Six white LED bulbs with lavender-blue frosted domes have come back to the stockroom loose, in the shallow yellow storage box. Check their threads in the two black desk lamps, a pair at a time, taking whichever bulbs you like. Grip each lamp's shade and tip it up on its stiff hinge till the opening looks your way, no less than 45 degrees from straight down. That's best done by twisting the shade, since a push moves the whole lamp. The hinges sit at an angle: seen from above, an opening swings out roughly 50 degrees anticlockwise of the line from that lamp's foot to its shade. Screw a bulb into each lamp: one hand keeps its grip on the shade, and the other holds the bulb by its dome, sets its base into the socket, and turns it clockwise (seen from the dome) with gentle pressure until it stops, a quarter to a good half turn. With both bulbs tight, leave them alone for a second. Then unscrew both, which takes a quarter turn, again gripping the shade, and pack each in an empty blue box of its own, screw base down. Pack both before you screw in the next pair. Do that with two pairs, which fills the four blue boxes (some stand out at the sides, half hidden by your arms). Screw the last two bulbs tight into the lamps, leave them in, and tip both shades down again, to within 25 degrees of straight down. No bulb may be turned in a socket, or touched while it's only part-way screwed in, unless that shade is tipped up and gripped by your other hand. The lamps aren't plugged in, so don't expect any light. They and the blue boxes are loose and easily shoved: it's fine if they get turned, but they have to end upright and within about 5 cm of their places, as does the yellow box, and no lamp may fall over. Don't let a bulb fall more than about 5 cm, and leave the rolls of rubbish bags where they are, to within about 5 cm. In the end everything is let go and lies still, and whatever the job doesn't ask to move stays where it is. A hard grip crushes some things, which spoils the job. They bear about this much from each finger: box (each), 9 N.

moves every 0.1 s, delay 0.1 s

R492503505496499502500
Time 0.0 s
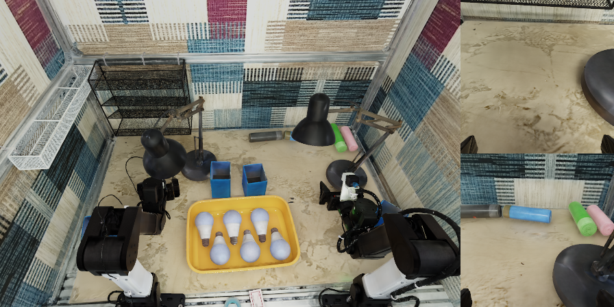C549 R597694383496514599600498504093 L438701395485540590599502516092

R484505510493497504500
R473506516488496506500
R467504520485496507500
R465506517482497507500
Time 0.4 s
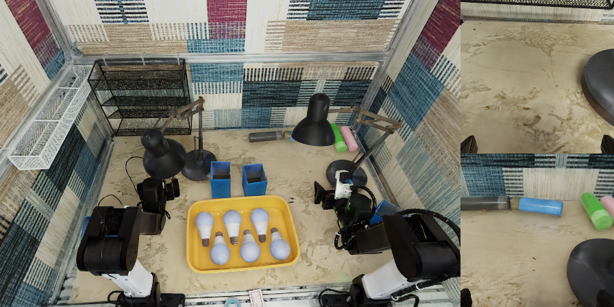C549 R589695387490522597599502510093 L438701395485540590599502516092

R466512513478498507500
R467515505475500505500
R468513501474501504500
R470509495476501502500
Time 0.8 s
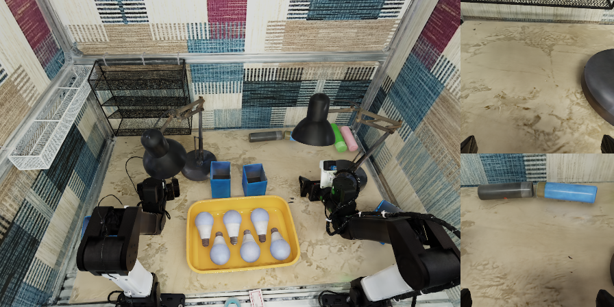C549 R577697391483538591599509514093 L438701395485540590599502516092

R473507492477502501500
R476505487478502500500
R477501484479503499500
R479496479480503499460
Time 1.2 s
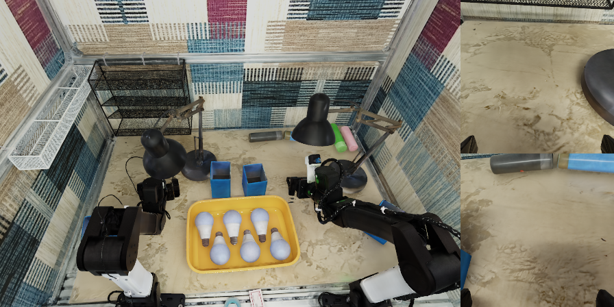C549 R565699389481558579598513514093 L438701395485540590599502516092

R480491475481503498460
R481490469481502497471
R482491465481502496491
R478492464482501496495
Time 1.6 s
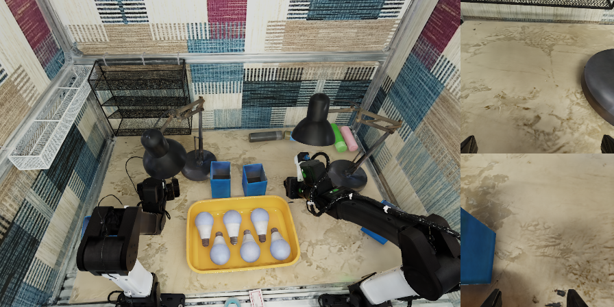C549 R556696382481572567598513514045 L438701395485540590599502516092

R475492466483500497500
R473490469485500498500
R473494470485501497500
R473500468485502496500
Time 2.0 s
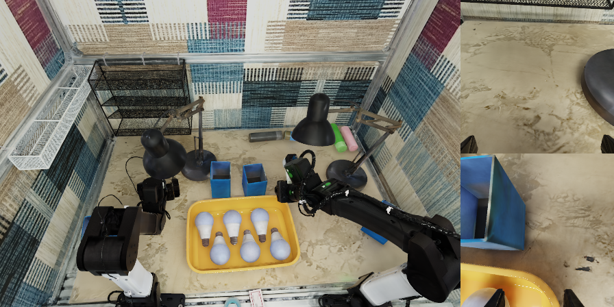C549 R547692373479580557598515516044 L438701395485540590599502516092

R473504466484502495500
R485503475488503496500
R487504475488504495500
R487506472487504495500
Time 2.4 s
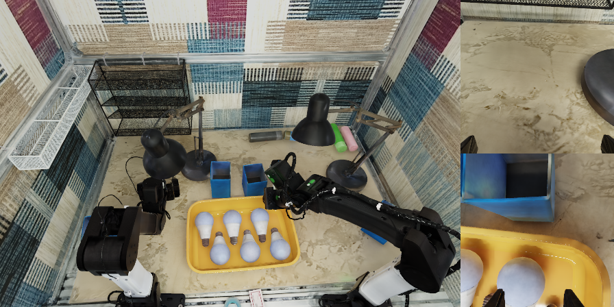C549 R537693363480588544598514515044 L438701395485540590599502516092

R478508465485503494500
R485506473488503495500
R488506471488504494500
R489506467488504493500
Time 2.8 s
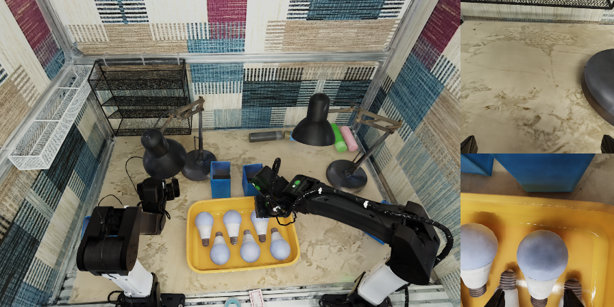C549 R531695355485593534598511514044 L438701395485540590599502516092

R483506461487503493500
R487505467489503494500
R493505471490504493500
R496504474491504493500
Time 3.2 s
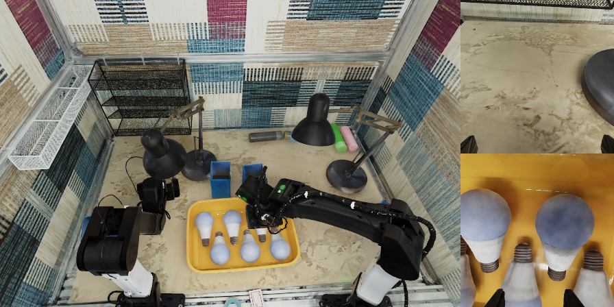C549 R525697345490596524599508512044 L438701395485540590599502516092

R494503475492503493500
R495503476493503494500
R497502480494503495500
R500501486495503495500
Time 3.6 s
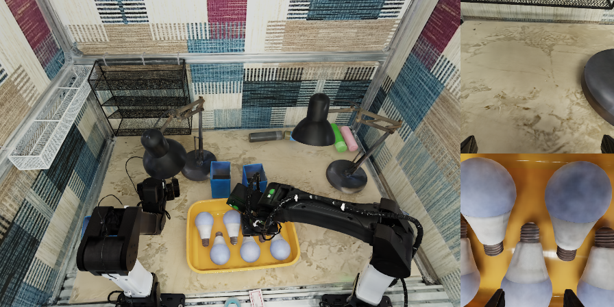C549 R522698338494598519599504511044 L438701395485540590599502516092

R500501489495502496500
R499502490496502496500
R498503488496501495500
R498504488496501495500
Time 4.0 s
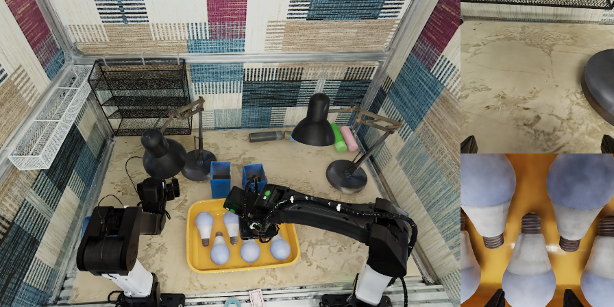C549 R521699336496599516600502509044 L438701395485540590599502516092

R497504488496501495500
R500502491497501496500
R501501493498501497500
R502499494498501497500
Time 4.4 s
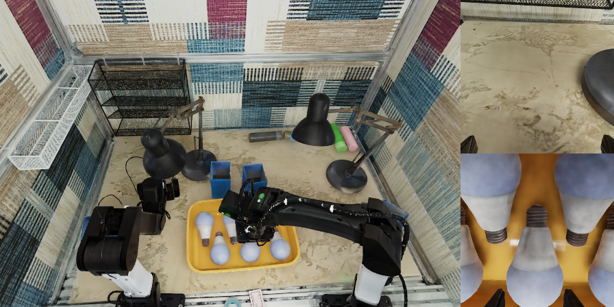C549 R520700335498599515600501509044 L438701395485540590599502516092

R502499495498501497500
R502499495498501497500
R502499495498500497500
R502500496
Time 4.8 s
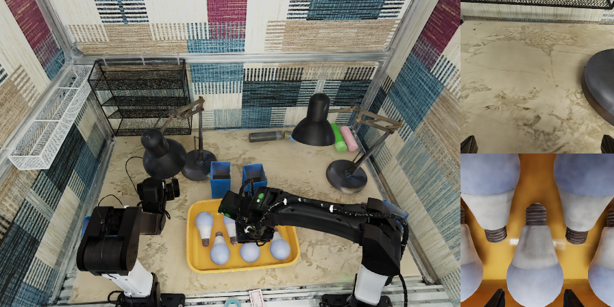C549 R520700334499599514600500508044 L438701395485540590599502516092

R502500497
R502500499
hold
hold
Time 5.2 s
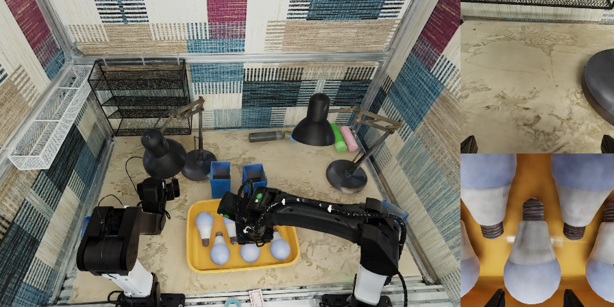C549 R520700333501599513600498508044 L438701395485540590599502516092

hold
hold
R497507510497500501500
R495515520493501501500
R495524526491500500500
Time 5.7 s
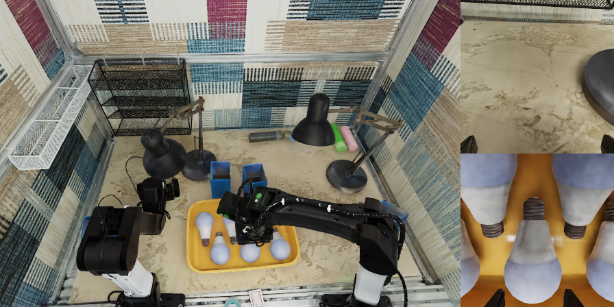C549 R519701334501599510600499508044 L438701395485540590599502516092

R497529527492500500500
R497521516495498501500
R496518509498497502500
R494516506500497503500
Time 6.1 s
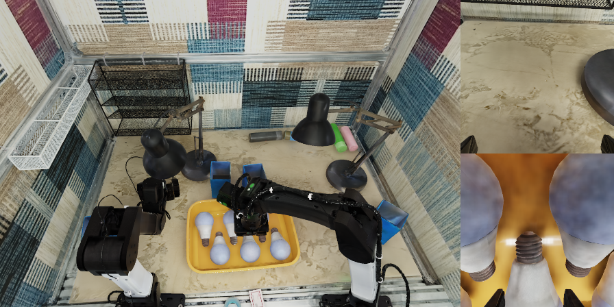C549 R520709341503600503600497505044 L438701395485540590599502516092

R496517506500497503500
R500521504
R503521502
R503520502
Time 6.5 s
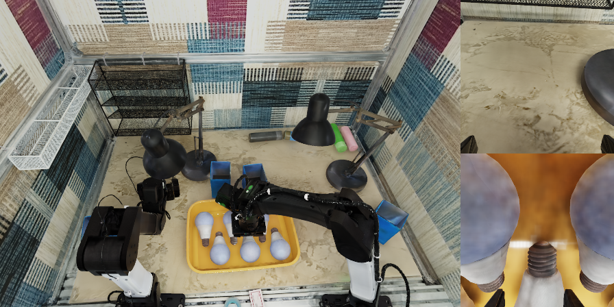C549 R518712341500600503600499507044 L438701395485540590599502516092

R503516502
R503516503
R504515503
R505516502
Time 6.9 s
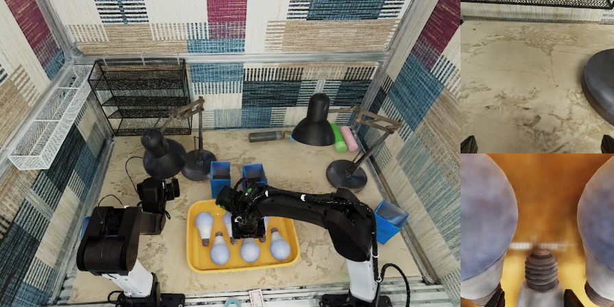C549 R517715342500600503600500508044 L438701395485540590599502516092

R505516502
R505513501
R505510501
R505508501
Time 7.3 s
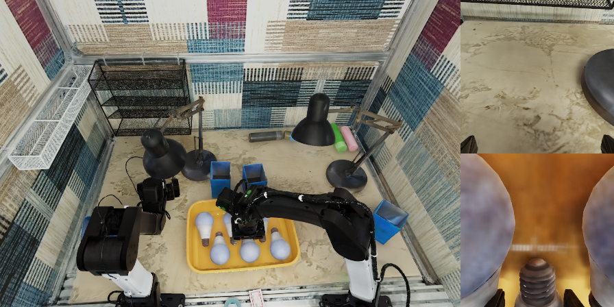C549 R517717342500600503600500508044 L438701395485540590599502516092

R505507501
R505508501499500499470
R505506501499500499470
R503505500500500499478
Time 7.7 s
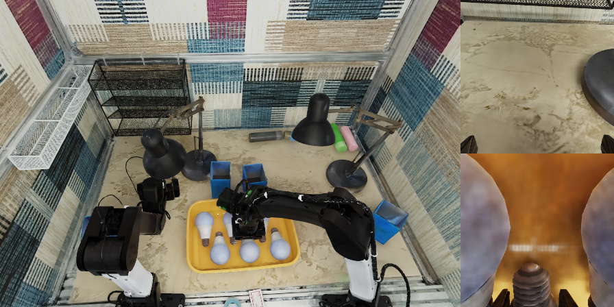C549 R518718342499600502600500508037 L438701395485540590599502516092

R503505500500499498478
R503504500500500498478
R503504500
R503504500
R503504500
R503504500
R503504500
R503504500
R503504500
R503490500 L504499498502499496500
R503476500 L507498496504499492500
R502463503502502501490 L512494493508498486500
